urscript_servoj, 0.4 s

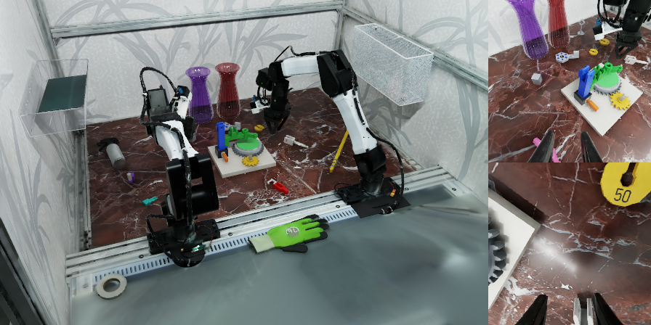R joints 21 128 105 -69 -7 -16, 389 -133 51, -7 10 -99, 60 -79 -13, 42. L joints 3 41 38 -32 35 22, 248 219 219, 70 -54 -47, -61 -79 0, 26. Camera -805 397 861, 76 -26 -60, -32 -95 0
servoj([0.3739, 2.2261, 1.8387, -1.2036, -0.1150, -0.2819]) # right
rq_move(142) # right
servoj([0.0531, 0.7137, 0.6659, -0.5566, 0.6087, 0.3781]) # left
rq_move(186) # left

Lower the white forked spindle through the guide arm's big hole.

servoj([0.3867, 2.1811, 1.8287, -1.3309, 0.0176, -0.3613]) # right
rq_move(143) # right
rq_move(184) # left
